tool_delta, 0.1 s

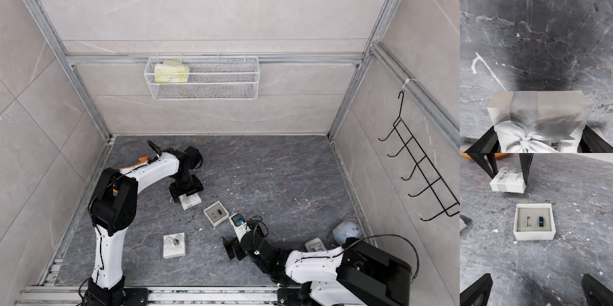R 17 813 333, -49 51 71, 82 -1 57, 94. L -166 833 483, 4 100 -3, 89 -2 46, 73. Camera 880, 0 76 65, 100 0 0

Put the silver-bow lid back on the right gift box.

R500500500500500500501 L466521481494497494498
